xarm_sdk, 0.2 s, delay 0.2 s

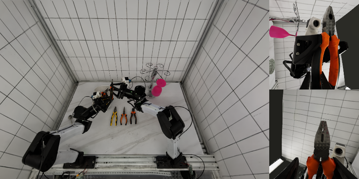R 366 89 343, 16 94 29, 17 26 -95, 63. L 310 97 306, 50 -82 27, -10 25 96, 15. Camera -116 -55 899, 65 0 -76, 0 -100 0
right.set_servo_cartesian([365.6, 88.9, 343.4, -73.1, -6.9, -11.6])
right.set_gripper_position(574)
left.set_servo_cartesian([309.9, 96.6, 305.5, 74.5, 2.6, 30.5])
left.set_gripper_position(132)

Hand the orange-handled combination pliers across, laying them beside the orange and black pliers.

right.set_servo_cartesian([368.4, 90.4, 335.4, -74.2, -6.2, -11.4])
right.set_gripper_position(582)
left.set_servo_cartesian([310.0, 96.6, 305.2, 74.6, 2.7, 30.5])
left.set_gripper_position(0)
